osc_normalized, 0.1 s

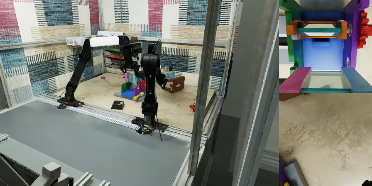R 314 -227 137, 49 -1 -87, -50 -83 -27, 93. L 269 -28 188, 24 -3 -97, -3 -100 2, 87. Camera -864 -705 576, 82 44 -37, 47 -88 0

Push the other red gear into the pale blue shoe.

[-0.012, -0.067, -0.010, -0.047, 0.016, -0.097, -1.00, 0.000, 0.000, 0.000, 0.000, 0.002, 0.008, -0.58]
